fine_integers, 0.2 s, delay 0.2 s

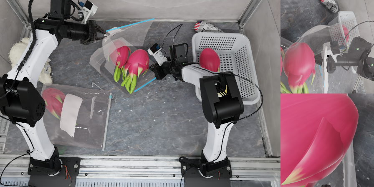R 445 -88 32, 36 64 -68, 72 -66 -24, 0. L 469 99 241, 24 -84 -48, -29 -54 79, 2. Camera -49 -31 909, 38 0 -92, 1 -100 1
44532,-8798,3190,-23217,-8839,-8411,0,46914,9883,24050,20962,-1715,4345,206

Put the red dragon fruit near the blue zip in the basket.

44090,-9003,2474,-23354,-8780,-8041,0,48161,11519,23271,20449,-602,3544,0
